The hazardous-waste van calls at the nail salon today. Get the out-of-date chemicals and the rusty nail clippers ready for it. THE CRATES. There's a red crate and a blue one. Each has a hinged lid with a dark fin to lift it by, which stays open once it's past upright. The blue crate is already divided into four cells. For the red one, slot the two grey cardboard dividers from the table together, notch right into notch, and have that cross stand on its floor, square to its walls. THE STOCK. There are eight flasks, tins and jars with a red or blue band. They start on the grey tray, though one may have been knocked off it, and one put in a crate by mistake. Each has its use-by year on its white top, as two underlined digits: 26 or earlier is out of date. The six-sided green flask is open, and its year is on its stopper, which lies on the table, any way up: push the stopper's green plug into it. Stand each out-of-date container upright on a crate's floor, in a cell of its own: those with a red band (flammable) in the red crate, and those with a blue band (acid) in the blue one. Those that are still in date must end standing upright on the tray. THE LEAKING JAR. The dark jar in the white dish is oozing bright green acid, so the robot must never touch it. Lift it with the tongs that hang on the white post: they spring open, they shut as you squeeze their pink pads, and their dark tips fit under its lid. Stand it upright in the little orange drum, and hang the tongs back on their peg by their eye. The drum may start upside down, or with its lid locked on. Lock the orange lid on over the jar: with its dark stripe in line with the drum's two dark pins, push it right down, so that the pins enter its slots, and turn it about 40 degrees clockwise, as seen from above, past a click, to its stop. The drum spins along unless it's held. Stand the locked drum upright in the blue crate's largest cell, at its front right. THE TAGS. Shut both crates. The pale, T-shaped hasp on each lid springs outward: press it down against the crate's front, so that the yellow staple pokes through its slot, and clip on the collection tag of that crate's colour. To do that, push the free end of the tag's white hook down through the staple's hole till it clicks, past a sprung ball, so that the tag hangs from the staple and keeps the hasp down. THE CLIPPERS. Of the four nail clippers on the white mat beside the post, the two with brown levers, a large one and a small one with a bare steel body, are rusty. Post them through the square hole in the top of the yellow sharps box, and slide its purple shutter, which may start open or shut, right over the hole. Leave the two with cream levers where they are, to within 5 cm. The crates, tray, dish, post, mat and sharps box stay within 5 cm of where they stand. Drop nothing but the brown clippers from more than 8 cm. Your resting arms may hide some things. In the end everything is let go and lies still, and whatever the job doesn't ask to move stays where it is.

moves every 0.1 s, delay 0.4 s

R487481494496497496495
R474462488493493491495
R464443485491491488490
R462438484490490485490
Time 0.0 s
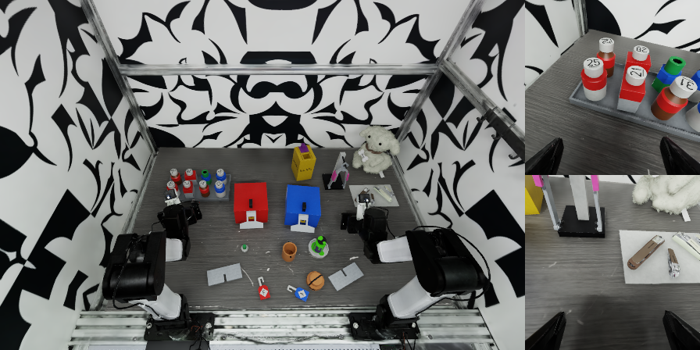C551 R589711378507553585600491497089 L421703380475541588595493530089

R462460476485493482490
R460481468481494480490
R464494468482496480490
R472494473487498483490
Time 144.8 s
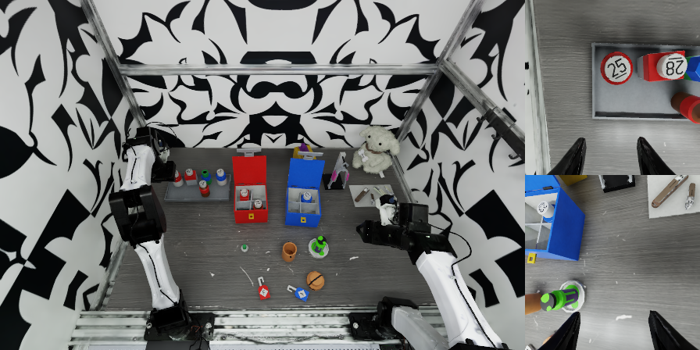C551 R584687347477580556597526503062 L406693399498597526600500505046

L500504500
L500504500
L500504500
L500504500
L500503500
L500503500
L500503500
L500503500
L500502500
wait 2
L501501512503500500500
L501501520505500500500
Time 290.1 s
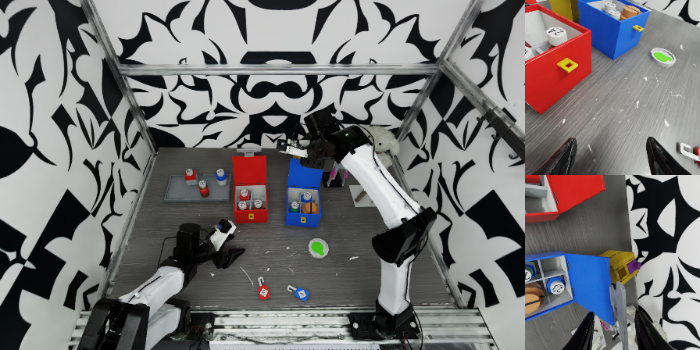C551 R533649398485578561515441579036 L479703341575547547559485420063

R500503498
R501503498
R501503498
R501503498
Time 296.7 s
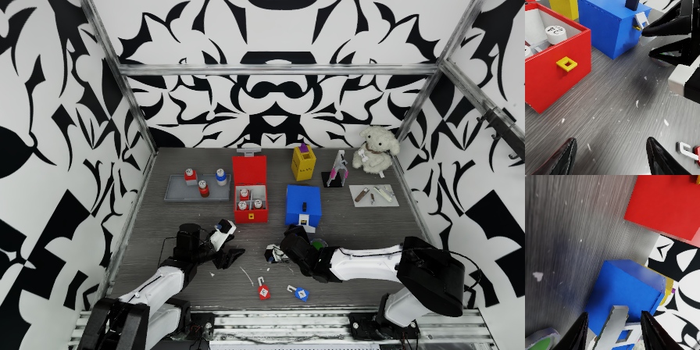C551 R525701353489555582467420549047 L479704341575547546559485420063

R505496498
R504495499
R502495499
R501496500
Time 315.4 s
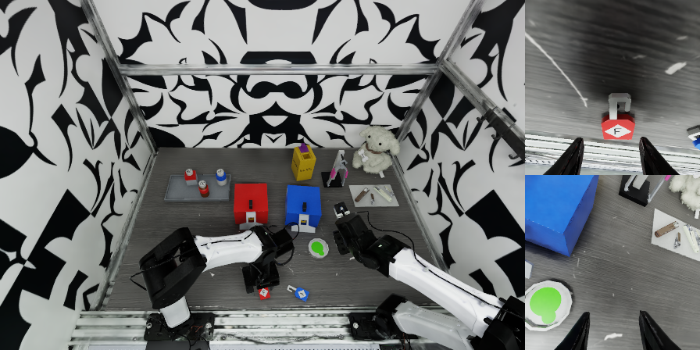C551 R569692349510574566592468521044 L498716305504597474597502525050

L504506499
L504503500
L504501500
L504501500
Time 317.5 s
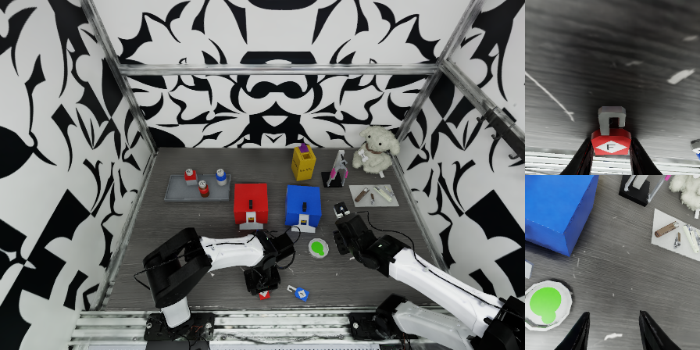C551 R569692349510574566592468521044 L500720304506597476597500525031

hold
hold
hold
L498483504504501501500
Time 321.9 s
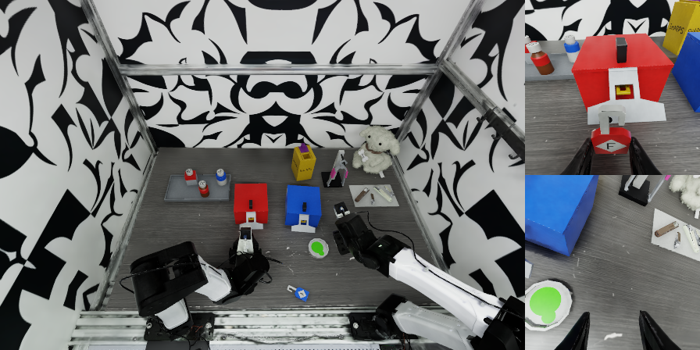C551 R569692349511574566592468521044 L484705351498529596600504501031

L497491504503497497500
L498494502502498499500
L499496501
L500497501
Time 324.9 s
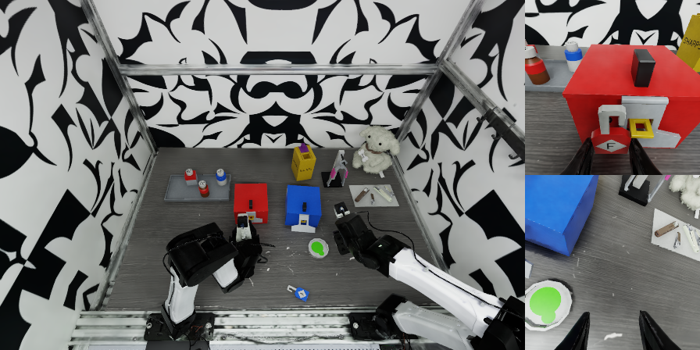C551 R569692349511574566592468521044 L482708365494522597600498506031

L505505501499503500500
L504504501
L503502501
L502501501
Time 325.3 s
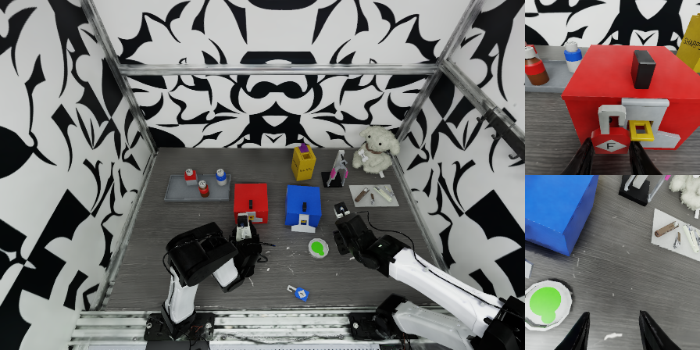C551 R569692349511574566592468521044 L482708366495522597600499506031

hold
hold
hold
hold
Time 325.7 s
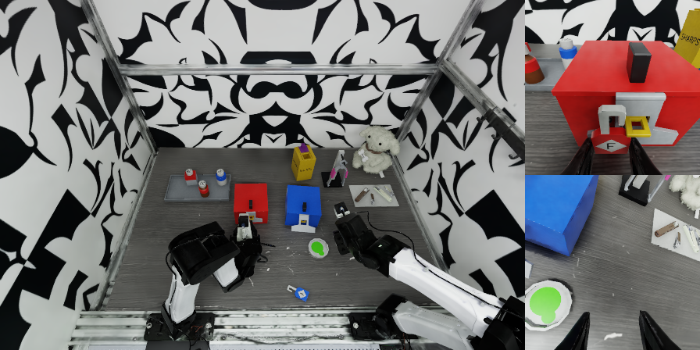C551 R569692349511574566592468521044 L483709366497523597600499504031

L502500500
L505499501
L506499501
L507499501
L509499501
L509498500
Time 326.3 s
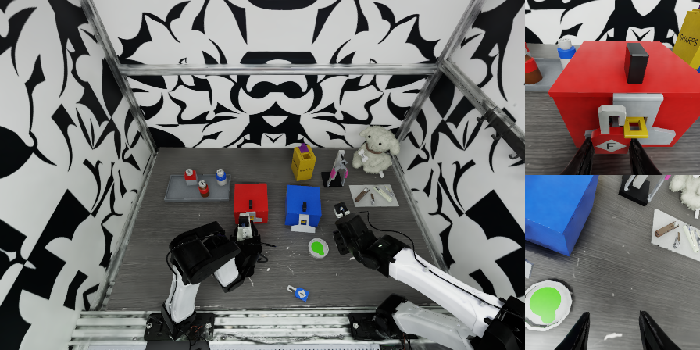C551 R569692349511574566592468521044 L484709366497523597600499503031

L507499499
L504499498
L502499498
L502499498
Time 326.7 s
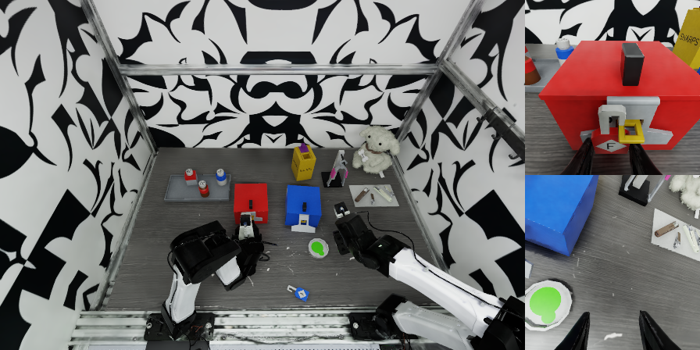C551 R569692349511574566592468521044 L485709367497523597600499503031

L502499498
L501499498
L500499499
hold
hold
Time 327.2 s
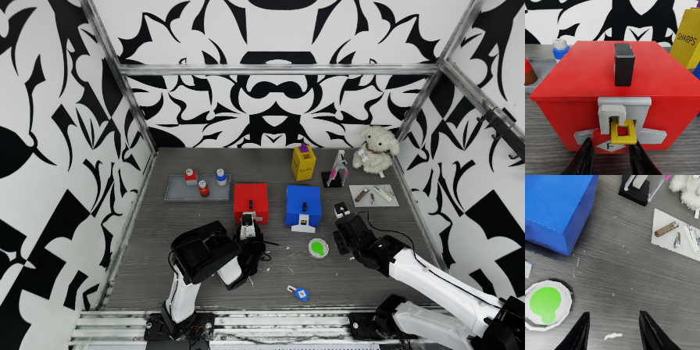C551 R569692349511574566592468521044 L486709367497523597600500503031

hold
L501499498
L501499497
L501503498
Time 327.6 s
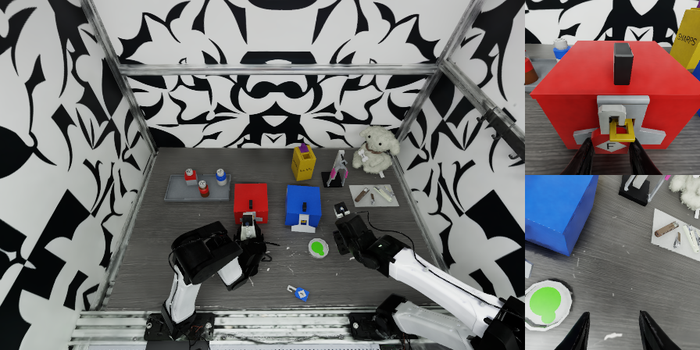C551 R569692349511574566592468521044 L486709367496523597600499504031

L501506499
L501508499
L500510499
L500508499
L500508499
L499511499
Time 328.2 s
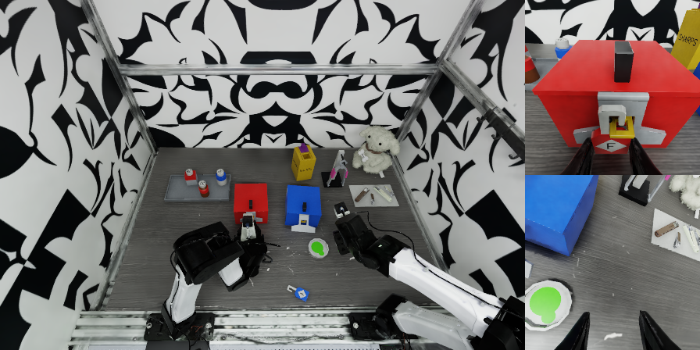C551 R569692349511574566592468521044 L486710366495522597600499505031

L498512498
L498511498498502502500
L498510497497502503500
L498511497496502503500
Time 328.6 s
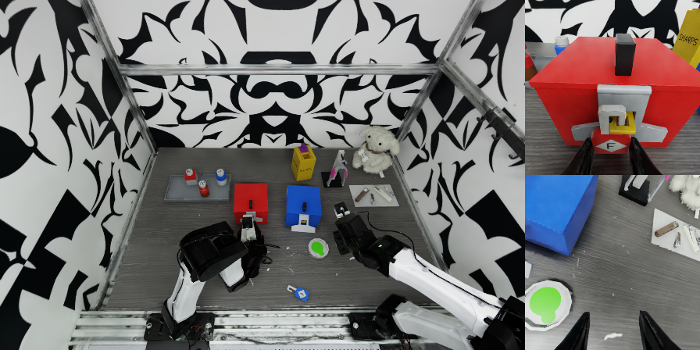C551 R569692349511574566592468521044 L486711366495521598600497505031

L498511497496502503500
L498510497496502503500
L498510497496502504500
L497510497497502504500
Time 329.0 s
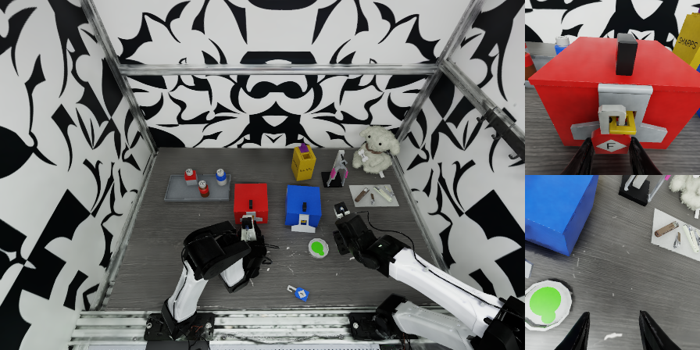C551 R569692349511574566592468521044 L486711367495519598600495506031

L497510497497502504500
L497509497497502504500
L497509497497501504500
L497509497497501504500
L497508497497500504500
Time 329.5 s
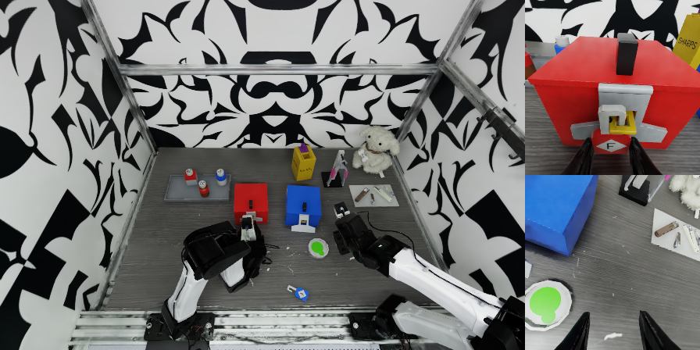C551 R569692349511574566592468521044 L486711367496519598600495505031

L498507497497500504500
L499506498498500503500
L499505498498500503500
L498505498498500503500
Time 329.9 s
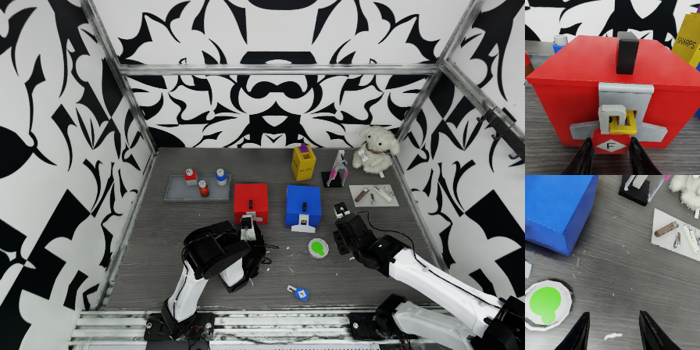C551 R569692349511574566592468521044 L486711367497520598600494504031

L499505498498500503500
L499505499
L499505499
L500503499
L500497500
L500497500
L500497500
L500497500
L500497500
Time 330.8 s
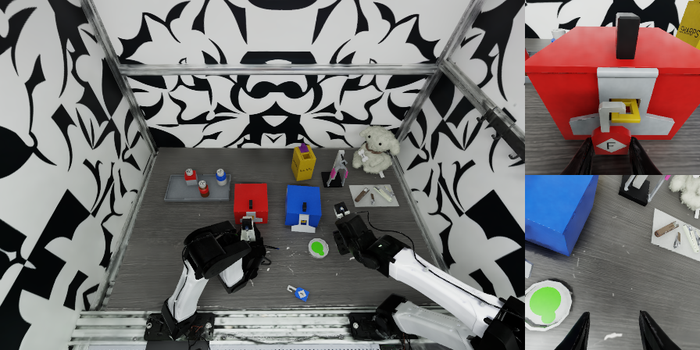C551 R569692349511574566592468521044 L486714366497523597600499504031

L500497500
L500497500
L500497501
L500497500
L500497500501500499515
L500498500501500499515
L501495502502499497510
L504489507504499495500
L504490507504499495500
L504490506504499495500
R494502494496498498506 L503481494503499495500
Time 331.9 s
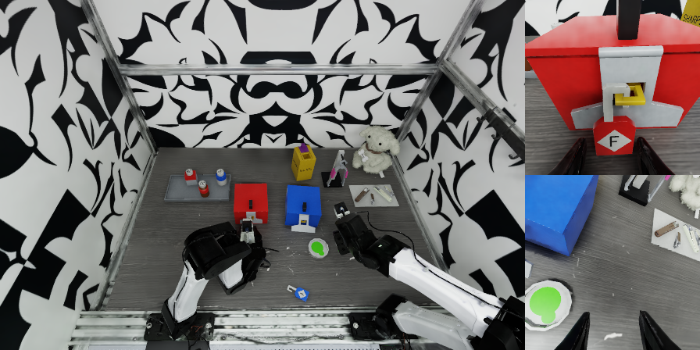C551 R569692349511574566592468521044 L485716364496526597600503503045

R489505488492495496506 L501472482502499496500
R485506484489494495500 L500466472501499497500
R481503483488493495500 L484469475496499498500
R480502482487493495500 L466481482490498500500
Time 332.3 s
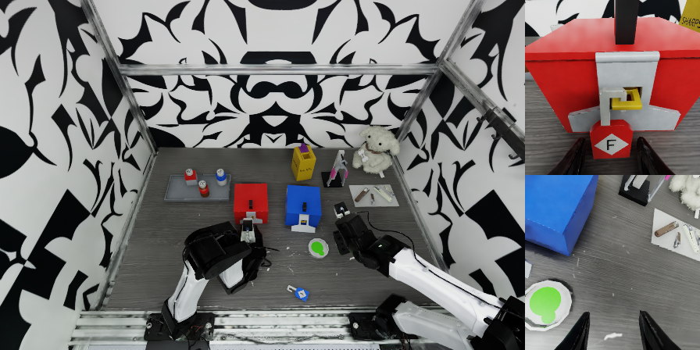C551 R569692349511574566592468521045 L485716365496525597600502503046

R481504481486493495500 L453493486485498503500
R482505479486493496500 L451499489482500504500
R482506478485493496500 L454505488479502505500
R481506477485493496500 L456508486477504506500
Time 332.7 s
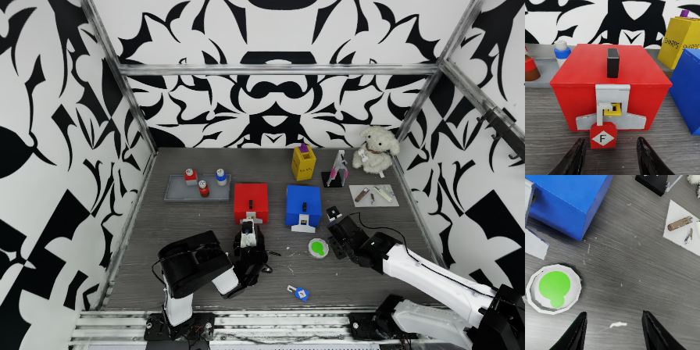C551 R565695345512580559588464531049 L486704358500523597600496501046

R481506477484493495500 L458511483476505506500
R481506476484493495500 L458512482475506506500
R482506476484493495500 L461511482475507506500
R482506475484493495500 L463505483476508505500
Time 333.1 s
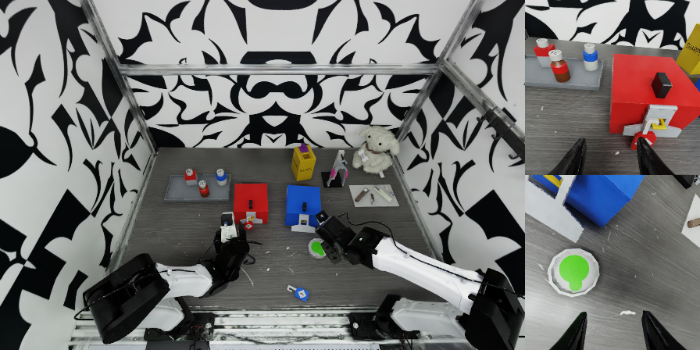C551 R559696340513586549583463542049 L471696357496533594600494506046

R483506475483493495500 L466501483477509503500
R483506474483493495500 L468499482478509502500
R481507471481492493500 L484502484483510501500
R478507467479490492500 L500504487488511500500
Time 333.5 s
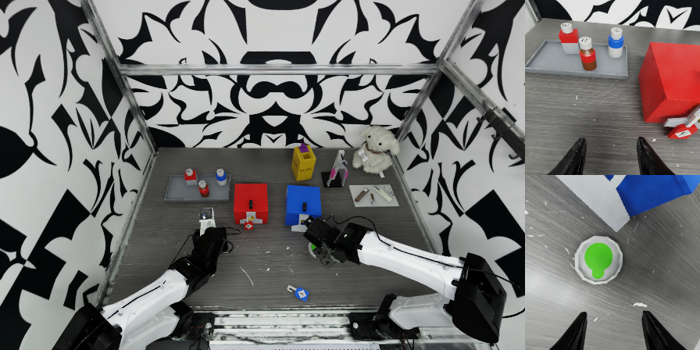C551 R553699335515591539577465554049 L455696354493549587600497509046

R477508465477489491500 L510505490493510499500
R478508463476489490500 L508500495497507499500
R480508462475488489500 L505495499500504499500
R480507461475488489500 L504493501501503499500
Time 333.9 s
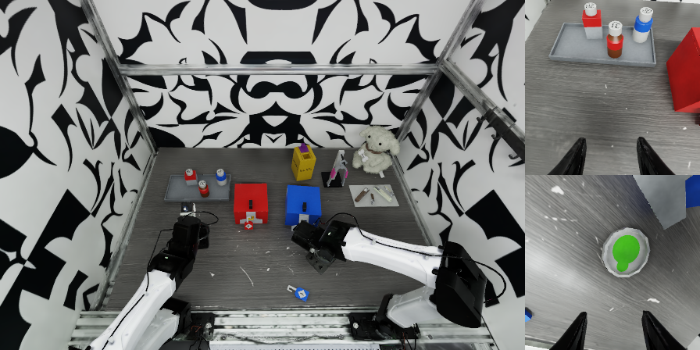C551 R547701330518595527570469564049 L442695351492564576599501510046

R483506462476488489500 L503492502502502499500
R487504464477490490500 L502493502
R491502468480491491500 L501496501
R498499475484494492500 L500498501
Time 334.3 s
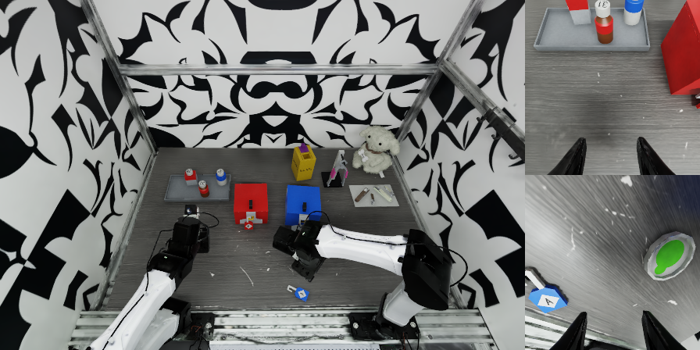C551 R537705323524597511560477577049 L444697349497569573600501503046

R499498477486494493500
R500498478487495493500
R499498479488495493500
R500499480488495493500
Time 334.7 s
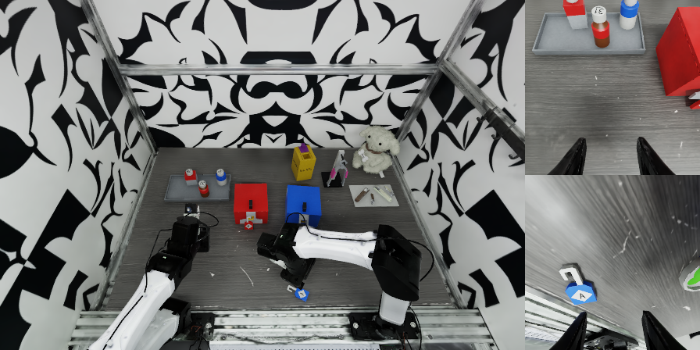C551 R531707316530595498551486585049 L445695349498568574600501502046

R501498481488496493500
R501498481489496493500
R500498481489496493500
R502497482490496494500
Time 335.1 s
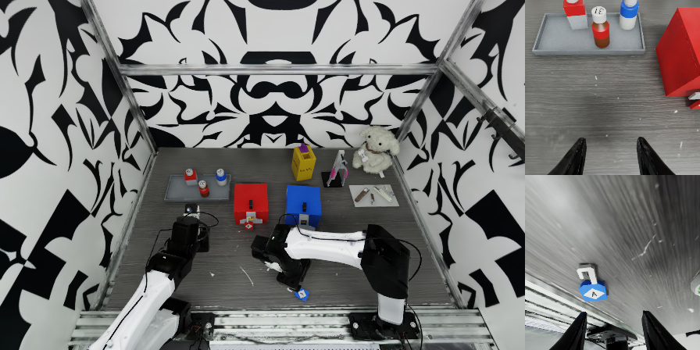C551 R528708314533594493547490588049 L445695349498568574600501502046

R504496485491497495500
R507496487493498495500
R507495488494499495500
R507496488494499495500
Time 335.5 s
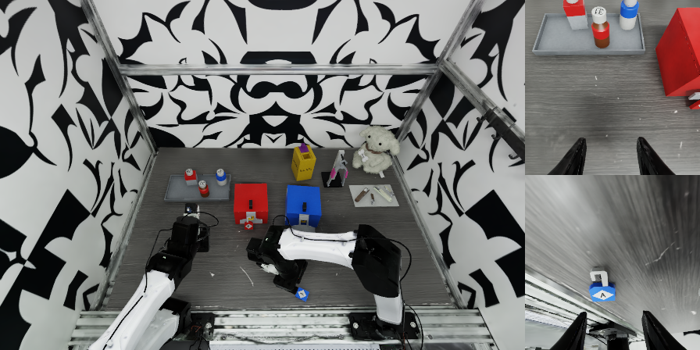C551 R526709312536593489544494590049 L445695349498567574600501502046

R507496488494499495500
R506496490495499496500
R504497493496499497500
R503498496
